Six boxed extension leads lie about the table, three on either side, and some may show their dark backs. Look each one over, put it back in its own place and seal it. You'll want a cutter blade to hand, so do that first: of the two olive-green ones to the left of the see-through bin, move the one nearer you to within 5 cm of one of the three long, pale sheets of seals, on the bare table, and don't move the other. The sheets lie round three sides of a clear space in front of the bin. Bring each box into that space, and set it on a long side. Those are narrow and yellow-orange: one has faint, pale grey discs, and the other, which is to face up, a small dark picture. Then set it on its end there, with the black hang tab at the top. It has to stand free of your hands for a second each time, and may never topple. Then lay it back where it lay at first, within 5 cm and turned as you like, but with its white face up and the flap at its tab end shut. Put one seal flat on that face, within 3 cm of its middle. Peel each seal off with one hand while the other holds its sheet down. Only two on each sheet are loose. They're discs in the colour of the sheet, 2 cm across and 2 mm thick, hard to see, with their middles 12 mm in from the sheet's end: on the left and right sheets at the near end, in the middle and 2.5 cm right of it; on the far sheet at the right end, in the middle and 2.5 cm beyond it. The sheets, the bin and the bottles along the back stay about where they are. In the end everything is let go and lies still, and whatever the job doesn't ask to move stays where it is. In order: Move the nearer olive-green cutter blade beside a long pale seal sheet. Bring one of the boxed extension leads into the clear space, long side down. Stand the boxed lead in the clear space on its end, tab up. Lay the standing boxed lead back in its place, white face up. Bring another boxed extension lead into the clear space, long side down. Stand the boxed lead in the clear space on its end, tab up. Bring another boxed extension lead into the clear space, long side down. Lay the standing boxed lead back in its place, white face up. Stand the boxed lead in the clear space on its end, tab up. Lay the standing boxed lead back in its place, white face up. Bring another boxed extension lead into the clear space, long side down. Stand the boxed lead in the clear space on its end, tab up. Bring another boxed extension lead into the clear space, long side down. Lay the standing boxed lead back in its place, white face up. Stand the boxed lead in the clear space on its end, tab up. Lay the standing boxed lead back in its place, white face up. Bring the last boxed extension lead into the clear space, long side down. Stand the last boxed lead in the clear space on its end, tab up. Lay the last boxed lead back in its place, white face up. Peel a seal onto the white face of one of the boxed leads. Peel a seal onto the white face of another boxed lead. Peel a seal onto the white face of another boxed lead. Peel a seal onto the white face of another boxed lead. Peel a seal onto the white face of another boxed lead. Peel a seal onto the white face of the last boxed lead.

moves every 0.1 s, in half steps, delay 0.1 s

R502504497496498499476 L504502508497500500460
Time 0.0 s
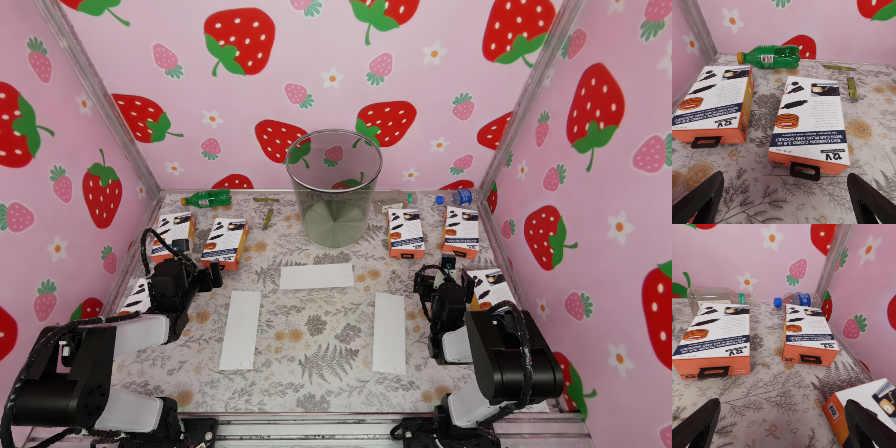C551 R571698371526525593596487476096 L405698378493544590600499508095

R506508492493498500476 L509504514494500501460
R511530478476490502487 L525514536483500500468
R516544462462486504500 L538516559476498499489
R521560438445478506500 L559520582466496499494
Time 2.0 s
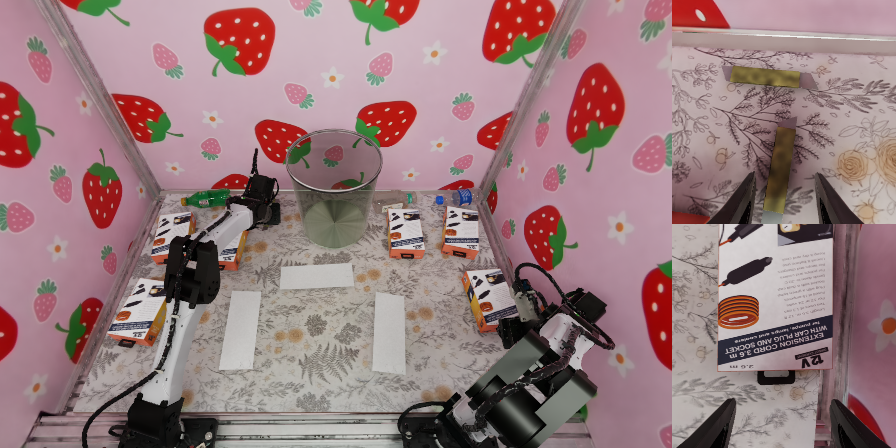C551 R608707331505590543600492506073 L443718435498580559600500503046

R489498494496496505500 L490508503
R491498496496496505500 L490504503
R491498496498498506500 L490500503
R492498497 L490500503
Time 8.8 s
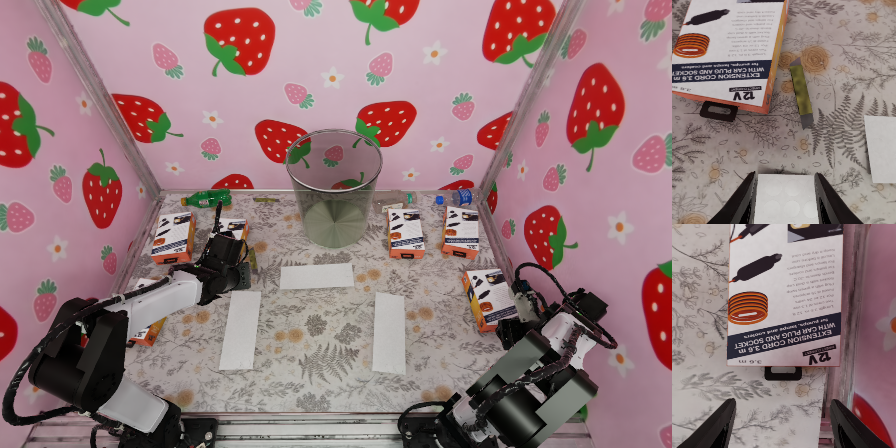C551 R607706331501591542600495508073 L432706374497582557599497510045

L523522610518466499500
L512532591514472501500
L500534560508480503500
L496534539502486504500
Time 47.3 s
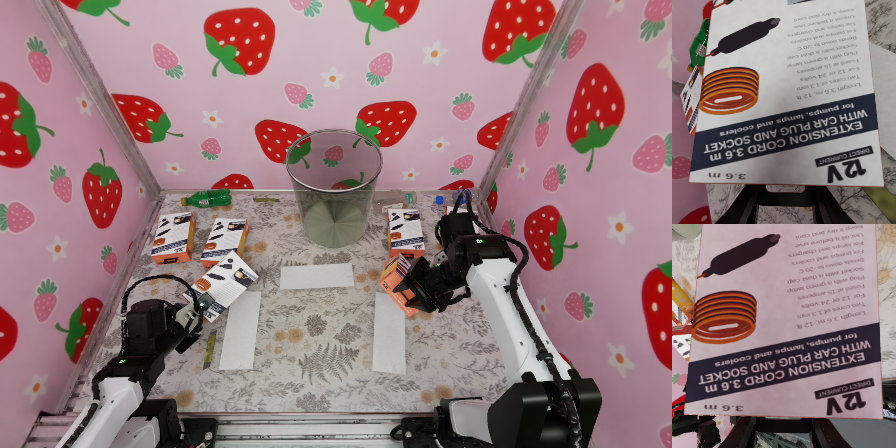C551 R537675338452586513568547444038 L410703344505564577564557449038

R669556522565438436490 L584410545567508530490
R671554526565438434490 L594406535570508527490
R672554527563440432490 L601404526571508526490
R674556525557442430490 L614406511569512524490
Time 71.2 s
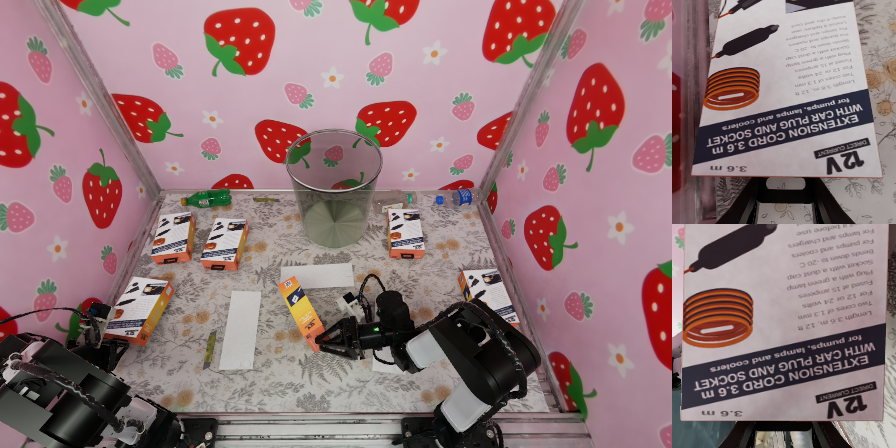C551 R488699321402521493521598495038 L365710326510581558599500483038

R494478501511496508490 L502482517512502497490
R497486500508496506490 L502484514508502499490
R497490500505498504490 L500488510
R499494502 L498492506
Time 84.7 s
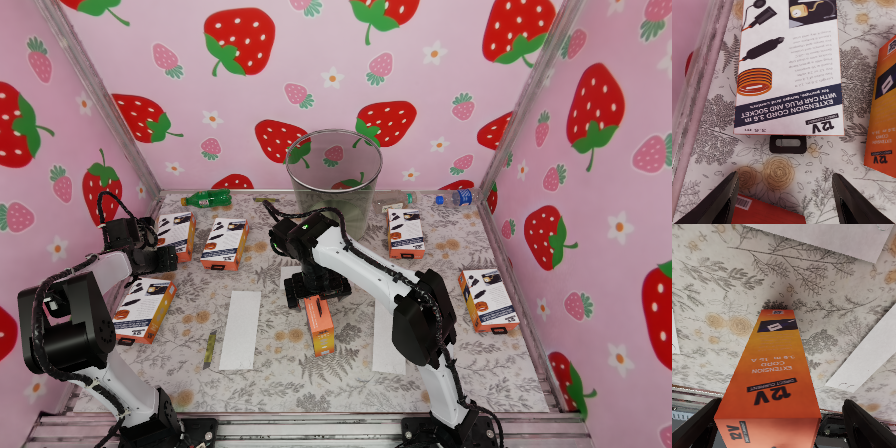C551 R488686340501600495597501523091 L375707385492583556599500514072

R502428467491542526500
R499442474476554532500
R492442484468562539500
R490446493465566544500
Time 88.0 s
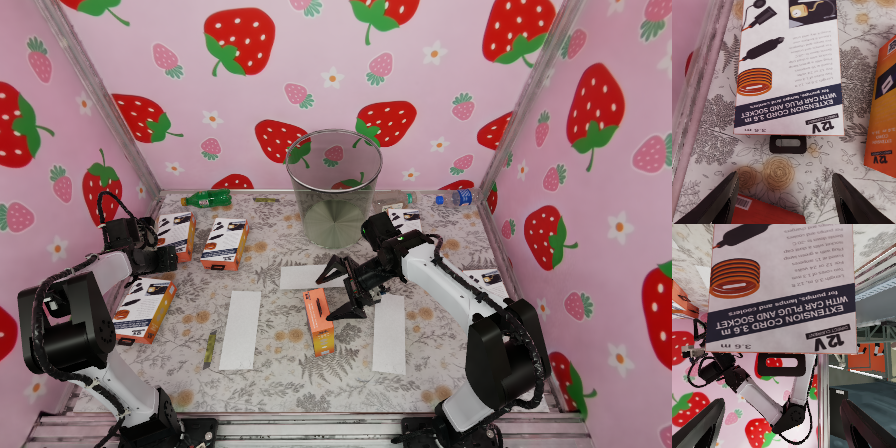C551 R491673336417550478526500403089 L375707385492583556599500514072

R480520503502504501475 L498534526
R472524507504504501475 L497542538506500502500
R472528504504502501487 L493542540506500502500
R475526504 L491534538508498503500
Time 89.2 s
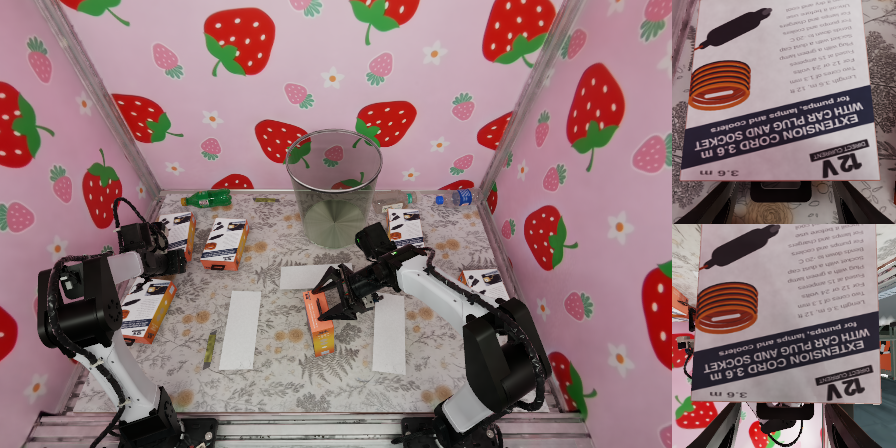C551 R487679336415548480523500403065 L376719390493583555599499513072

R498510503 L494498505
R499510504 L495498504
R499508502 L496498502
R499504502
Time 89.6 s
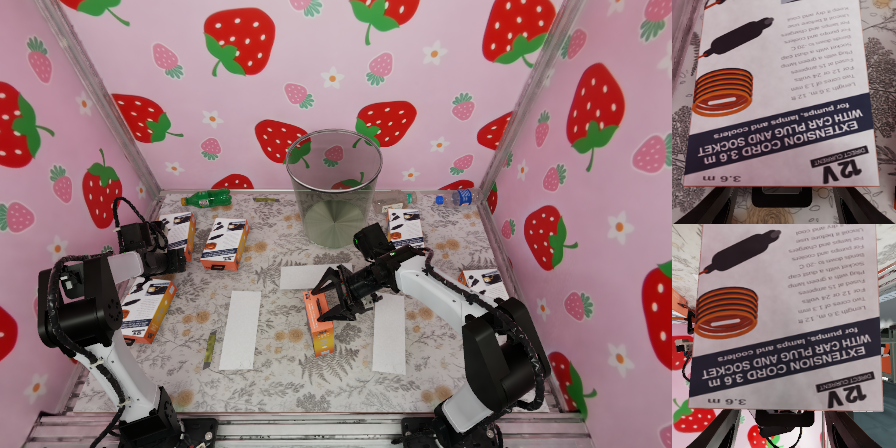C551 R487680336416550480523500403065 L376718391493582556599499513072

hold
hold
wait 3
R500498500500500500461 L498502499500500500460
R500498500500500500461 L498502499500500500460
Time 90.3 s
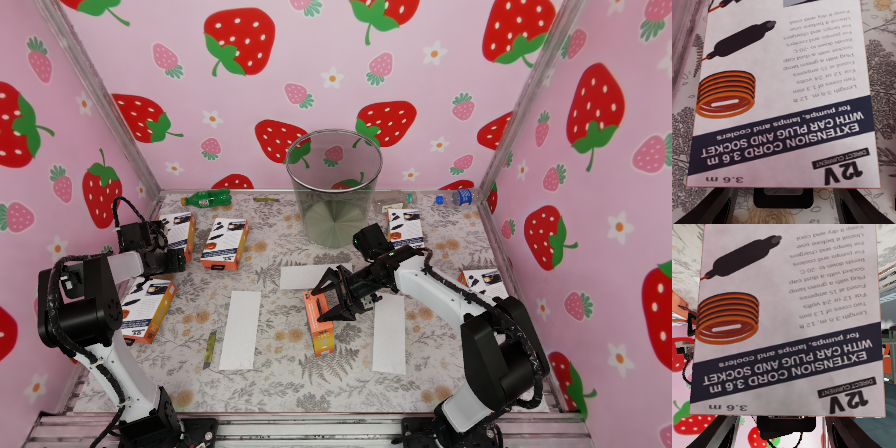C551 R487681336416550480523500403056 L375718391492582556599500514063

R500488500502500501478 L500502500500500500472
R501478498503500502488 L501502498500500500488
R520468497512496494488 L501492498500500500489
R538456496520494487488 L500482497502500501489
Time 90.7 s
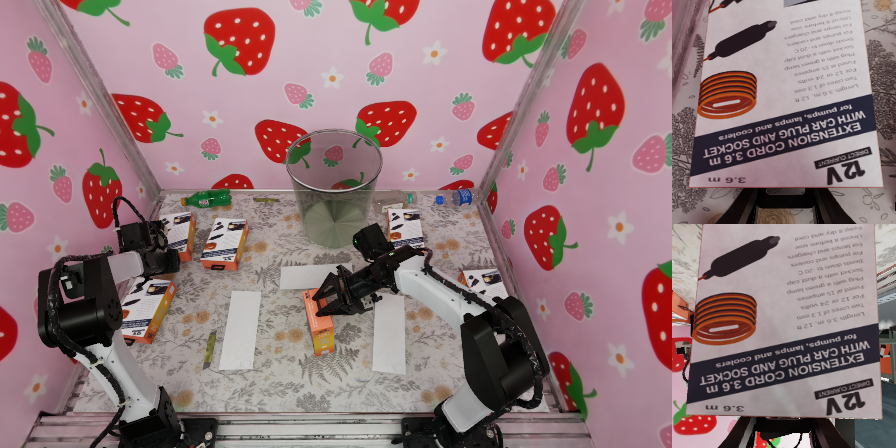C551 R487680336416551480523500403038 L375718391492582557599500514039

R576446505539484474490 L503456492507504510490
R610444507555476464490 L505428486511510518490
R636450532572470457490 L517388470522518537490
R647462540580466450490 L533358460532528554490
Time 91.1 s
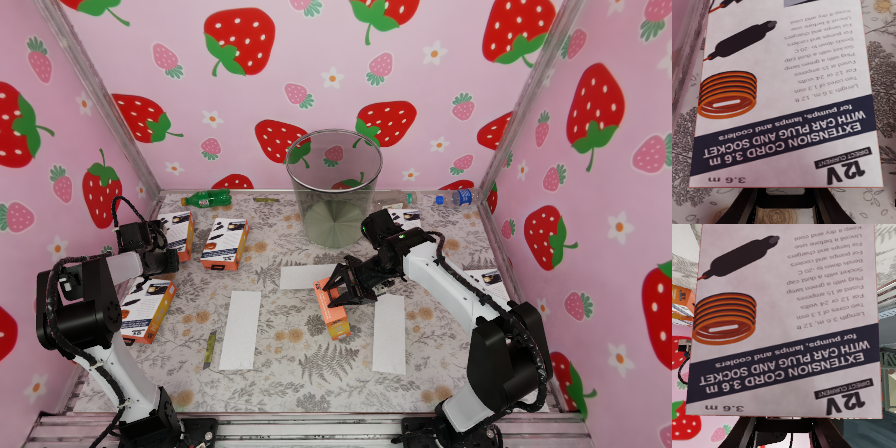C551 R496674340424563485530514405038 L375715390490581558599503513039

R653488552579460444490 L566358449540536567490
R656506559576458442490 L586370449545538574490
R662520567571454438490 L612408447542540574490
R664528575568452436490 L627436448540540573490
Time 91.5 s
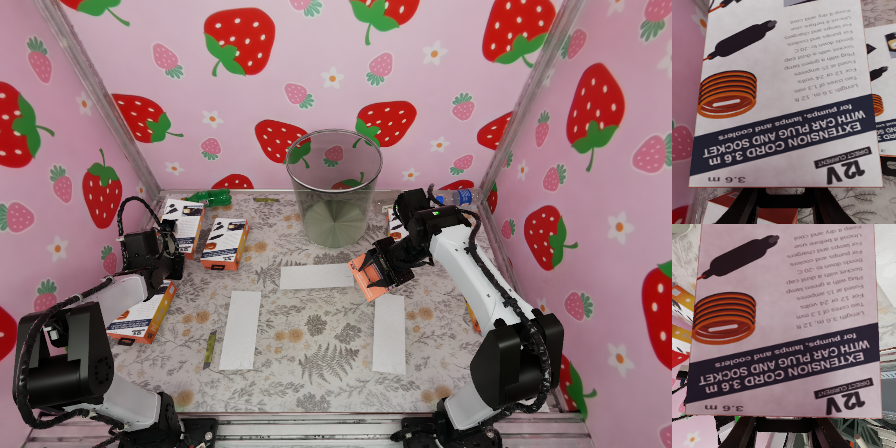C551 R517671350442582504548537421038 L388699381482567572595530496039

R665530586565450434490 L631458448538540569490
R664528598563448432490 L630468447538538566490
R663526612563448432490 L622464447539536564490
R662524624565450434490 L620458447542536564490
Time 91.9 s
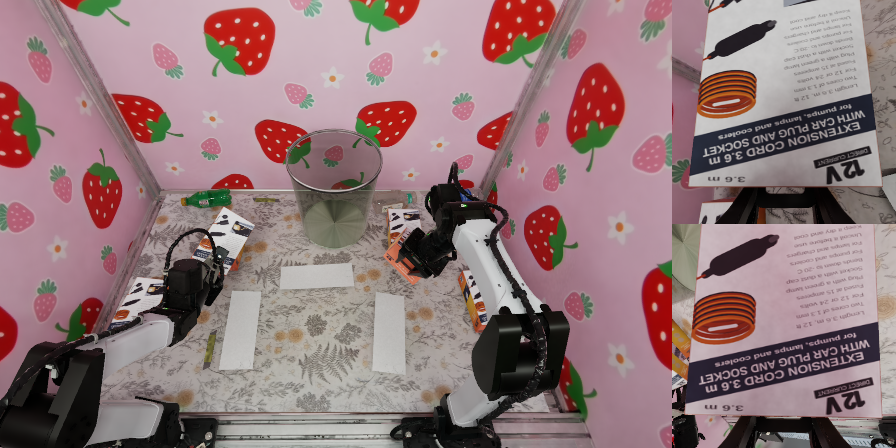C551 R542678361466592518573538443038 L414699370487553584576560474039

R658532626561452436490 L616448442544536561490
R652540627557454438490 L616444439545536556490
R647558618547454440490 L616448432542536554490
R643566612543454442490 L618456426540538553490
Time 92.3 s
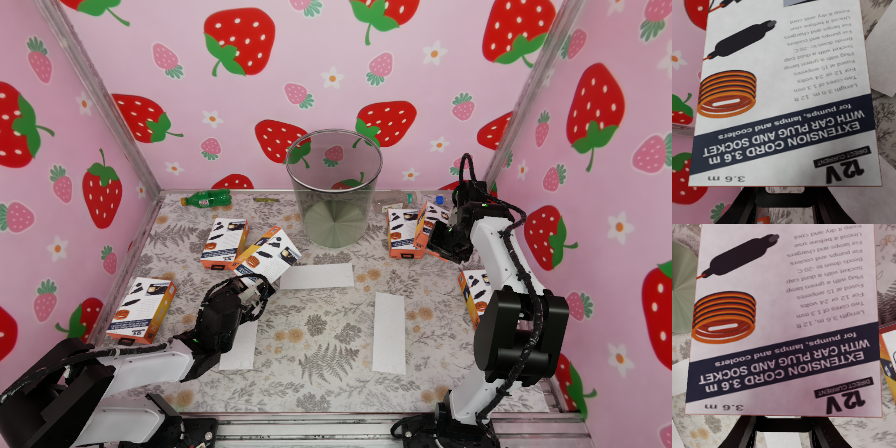C551 R565686377485592536591527467038 L438697359500537593543584467039

R639568602537458448490 L614474421535538554490
R634566591533462452490 L609486422530536550490
R617556570526470459490 L589494432526530542490
R603550552520476467490 L575496444520524533490
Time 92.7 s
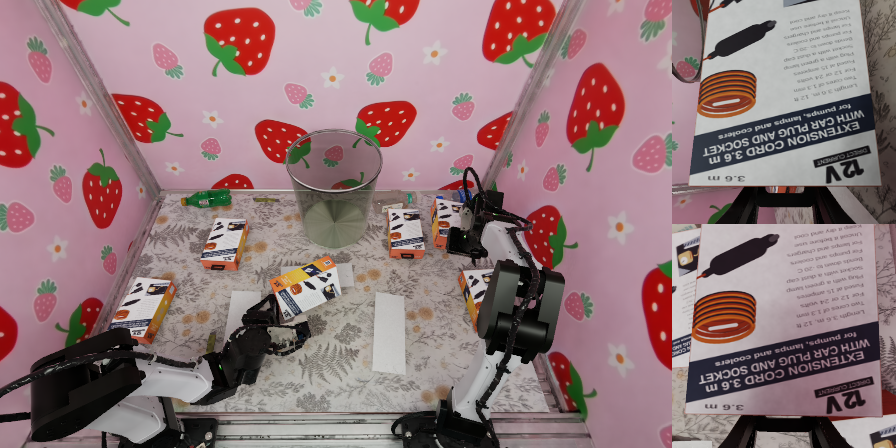C551 R584701389496590544598511486038 L461697345519527595508596472039

R574530535515484476490 L548488466516514519490
R554516525512490484490 L533482480512508507490
R533498520511494488490 L515478494510502500490
R522490517510496490490 L504482498507498498490
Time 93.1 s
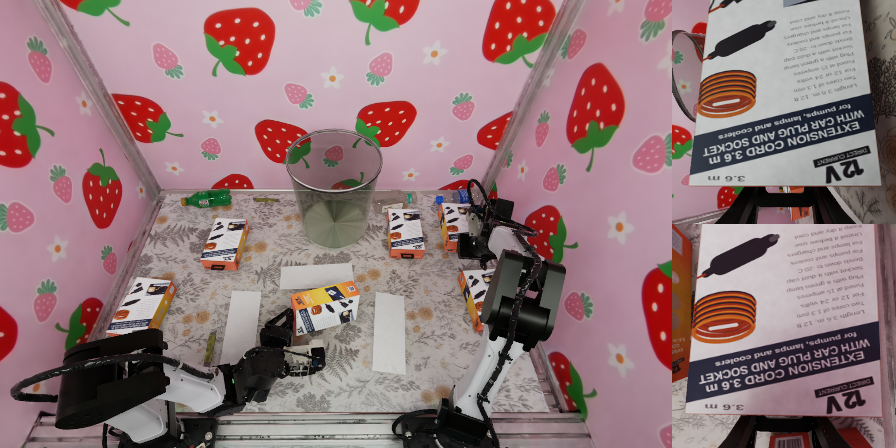C551 R594709392500589546600503494038 L469699339527525593491597477039

R519488514509498492490 L502482501506498495490
R519488512508498493490 L500482503505496494490
R519490512508500493490 L502482501505498494490
R517490510506500495490 L502484501505498494490
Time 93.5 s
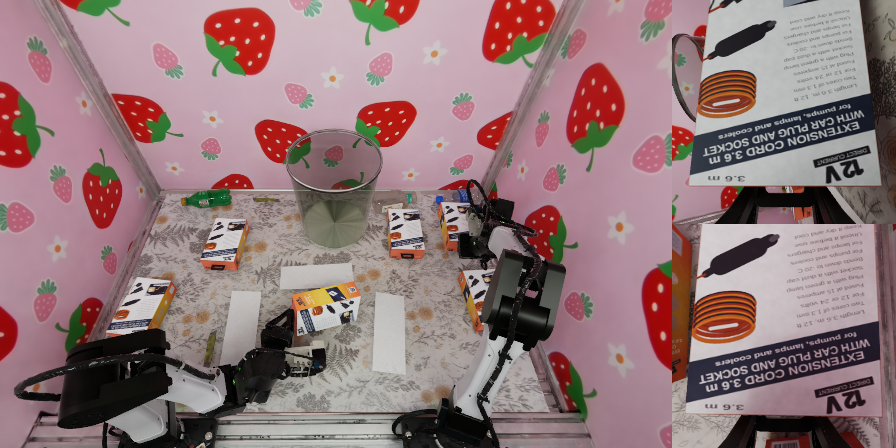C551 R594709393501588547600502496038 L470699339526524593490597478039

R516490509506500495490 L502486501504498495490
R512492507 L500488500
R508494506 L500492500
R502496504 L500494500
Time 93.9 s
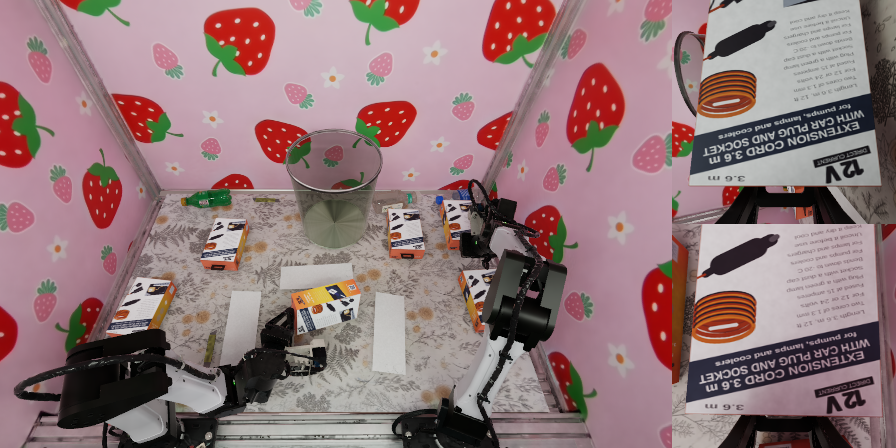C551 R596708394502587549600500496038 L470698339526522594492597479039

R500496503 L500496500
L500496500
L500496500
L500496500
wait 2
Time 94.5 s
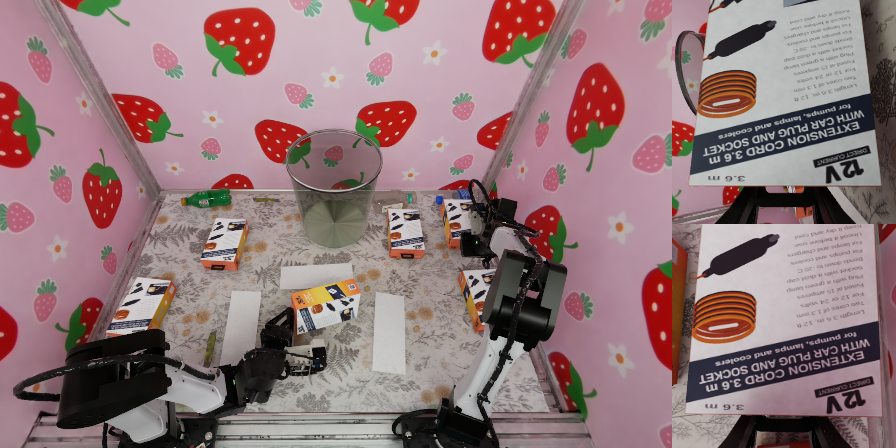C551 R596708394503587549600499496038 L470697339526522594492598479039

hold
hold
hold
hold
hold
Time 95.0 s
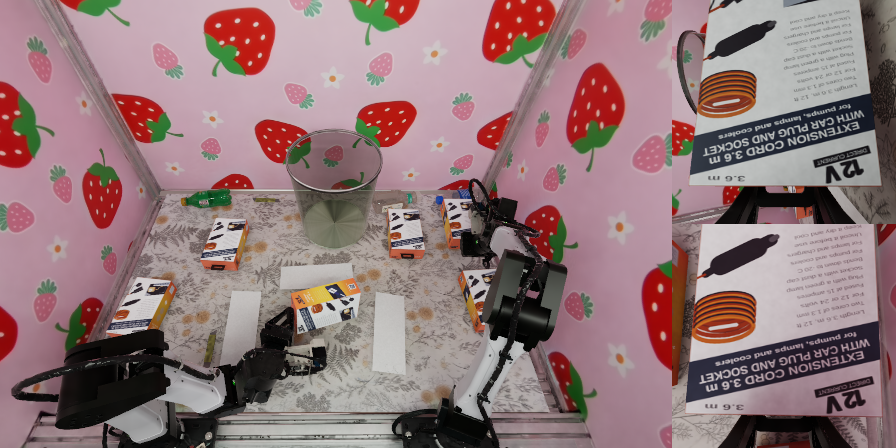C551 R596708395503587550600499496038 L470697339526522594493598480039

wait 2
R500510497496500502490 L502506501501500498490
R498518496492500501490 L502512501
R499536494486502502490 L504526501502500494490
R497554490479502502490 L504544501502500494490
R497558488476502502490 L500552500
R498556486476502502490 L497546500
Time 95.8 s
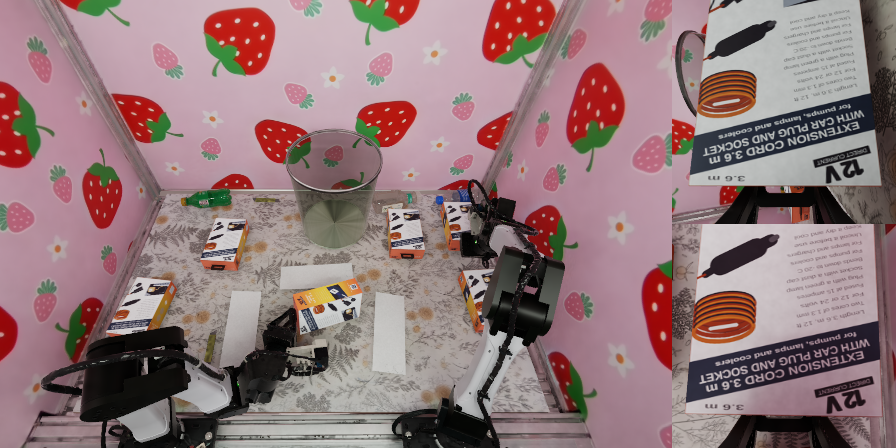C551 R597712395503589545600499495038 L471700339526520594495598480039

R496542489482500501525 L494540498
R494536491484500501525 L492542497500500500490
R491532486486500502518 L488544496498500506521
R488526486488498503500 L486544495496500509521
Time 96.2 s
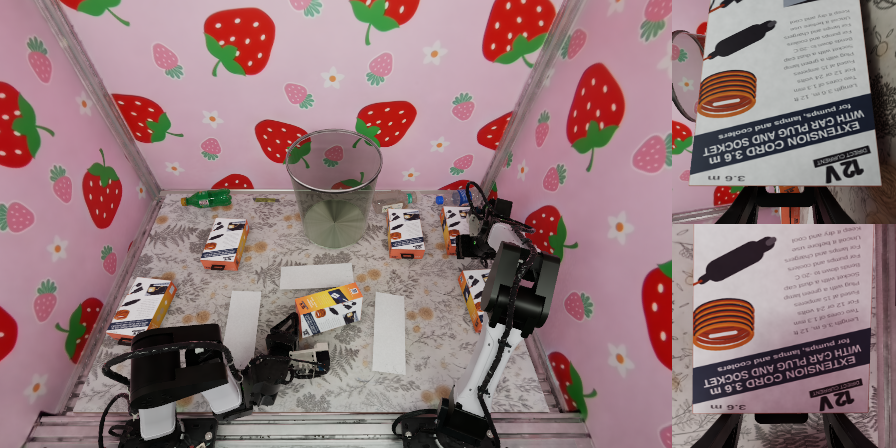C551 R599717396503592540600499494061 L472706340527519594496598481041

R484516481488498503500 L485534496497500508515
R484510478488498503500 L484530495497500508500
R484498471488498503500 L479524492497498508500
R484484465488498503500 L473522490496496509500
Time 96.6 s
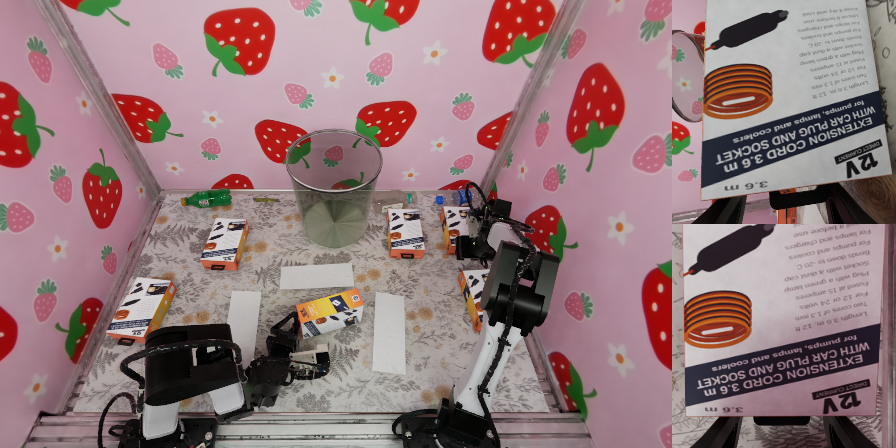C551 R598718395502593538600500494061 L472708340527519594496598481058

R487460478497500500500 L456536475492496521500
R490434490507504498500 L443550462486498532500
R470416503522508494511 L435544456480500540500
R450414507532510494511 L432534457475500544500
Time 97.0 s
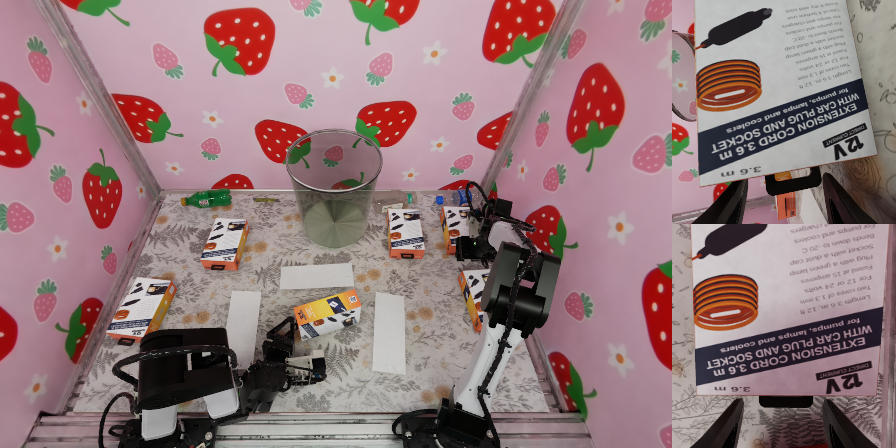C551 R598715393502593537600500494064 L468710336526523594491597479058

R400434500538510496506 L465498464472508514537
R368450499541510498500 L494476468470514490537
R343472492540508500500 L505502474457522478520
R339478494540506500500 L512530477446530472500
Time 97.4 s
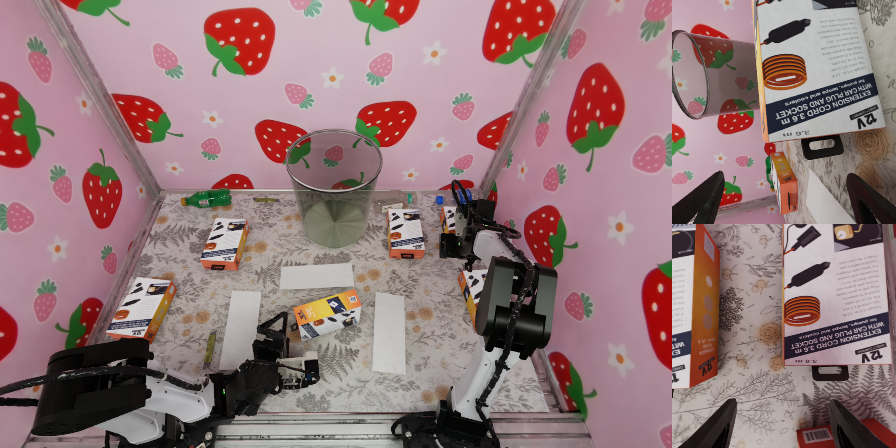C551 R581706391505586550600498493071 L467700332532528591498596472094

R360488490534504501500 L512544481436534465500
R382498484527502500500 L510540483431536456500
R425498486519504502500 L511532478430538447500
R454496488514504501500 L513530472429540444500
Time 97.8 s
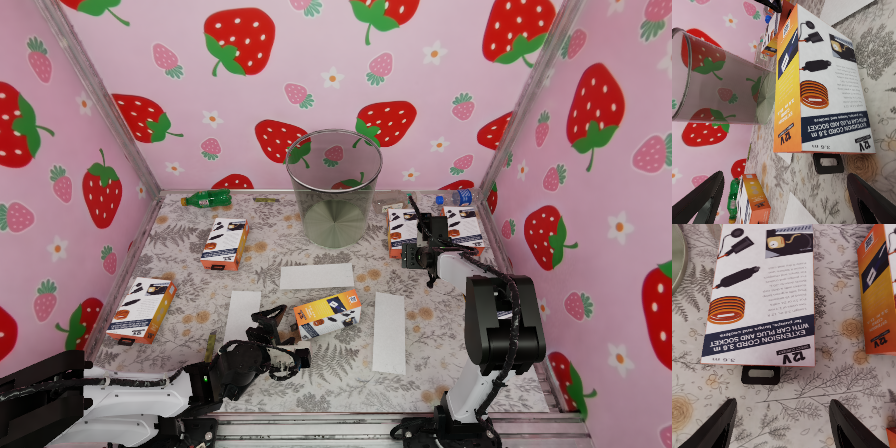C551 R556708388502580560600499498071 L469696334550536579518585450095

R484488495512506501500 L513538470427540448500
R496486495510506500500 L514538468424542448500
R501488496507506500500 L513536470424540448500
R499490494506504499500 L513532470424540448500
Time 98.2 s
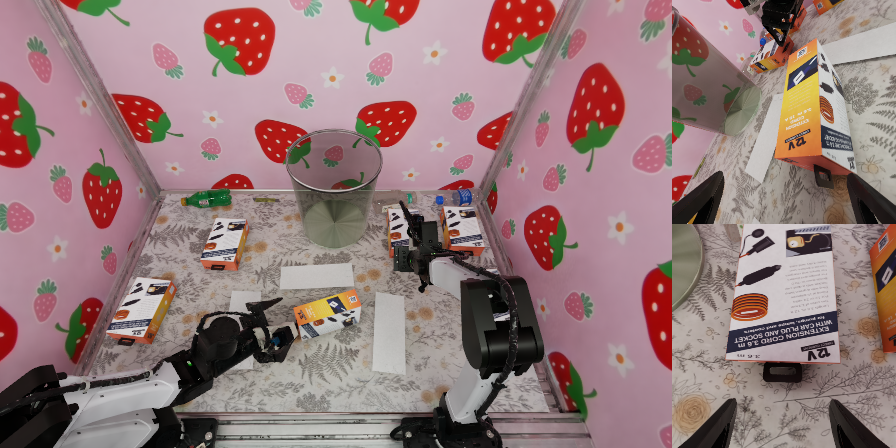C551 R553709388502578562600500497071 L468696336569538562534559427095

R498492493 L513530472427538450500
R498492493 L510520477432534451500
R498492493 L506516485443526460500
R498494496 L503510492452520467500
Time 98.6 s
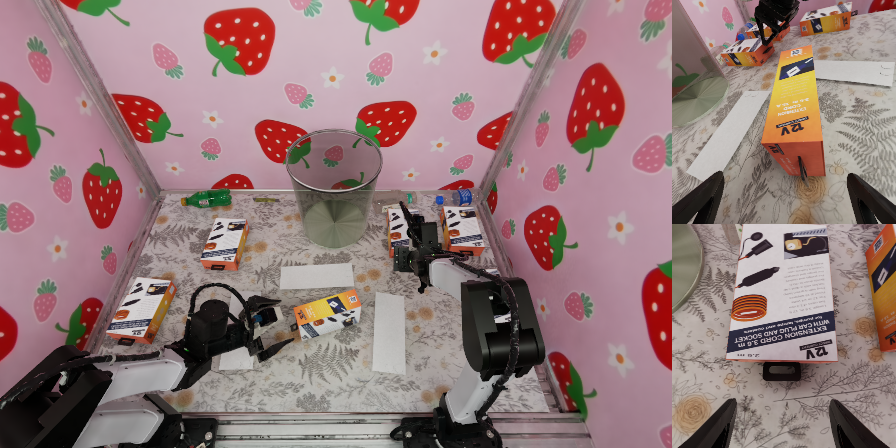C551 R553708387503578563600499496071 L466702337582539543536523410095

L502508494468516476500
L499510494476512485500
L501510488484510491500
L502508487489510494500
